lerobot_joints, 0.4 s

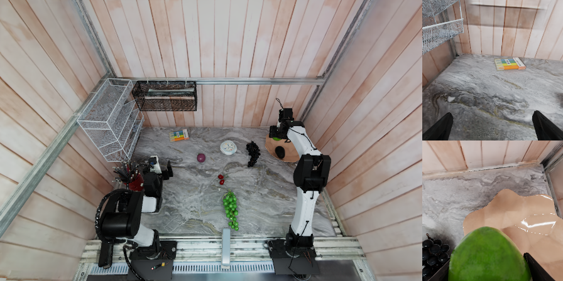R joints -2 126 115 -45 8 5, 558 -350 145, 54 -16 -83, -20 -98 6, 71. L joints 0 88 16 62 -6 -3, 380 321 119, 98 9 -20, 10 -99 4, 94. Camera -118 47 909, 64 0 -77, -1 -100 -1
{"right_j1.pos": -2.2, "right_j2.pos": 126.0, "right_j3.pos": 115.1, "right_j4.pos": -45.2, "right_j5.pos": 8.1, "right_j6.pos": 5.4, "right_grip.pos": 75, "left_j1.pos": 0.2, "left_j2.pos": 88.3, "left_j3.pos": 15.7, "left_j4.pos": 61.5, "left_j5.pos": -5.6, "left_j6.pos": -3.3, "left_grip.pos": 100}

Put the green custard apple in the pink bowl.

{"right_j1.pos": -7.2, "right_j2.pos": 133.3, "right_j3.pos": 121.7, "right_j4.pos": -46.4, "right_j5.pos": 8.2, "right_j6.pos": 11.1, "right_grip.pos": 70, "left_j1.pos": 0.2, "left_j2.pos": 88.3, "left_j3.pos": 15.7, "left_j4.pos": 61.5, "left_j5.pos": -5.6, "left_j6.pos": -3.3, "left_grip.pos": 100}
